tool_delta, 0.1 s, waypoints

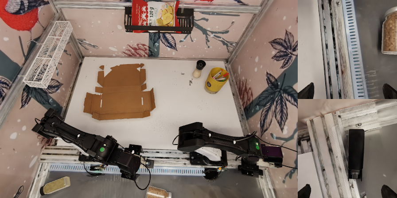R 507 841 116, 42 90 -10, -27 1 -96, 91. L -33 782 107, 51 86 1, -16 10 -98, 91. Camera 929, 1 87 50, 100 -1 0

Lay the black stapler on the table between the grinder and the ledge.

R497501498499498500500 L510539495488495505500
